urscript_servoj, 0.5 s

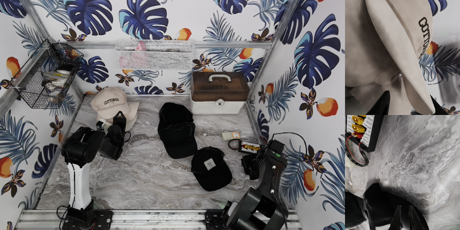R joints -37 68 45 -54 -18 40, 208 -396 88, 35 11 -93, -90 -24 -36, 12. L joints -15 123 46 76 -23 -75, 506 241 98, 99 15 -4, 8 -27 96, 47. Camera -118 -62 884, 63 0 -78, 0 -100 0
servoj([-0.6385, 1.1823, 0.7806, -0.9356, -0.3063, 0.7029]) # right
rq_move(222) # right
servoj([-0.2594, 2.1542, 0.7966, 1.3278, -0.3985, -1.3073]) # left
rq_move(126) # left

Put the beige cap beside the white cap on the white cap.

rq_move(226) # right
servoj([-0.2499, 2.1282, 0.8175, 1.2704, -0.3797, -1.3078]) # left
rq_move(234) # left
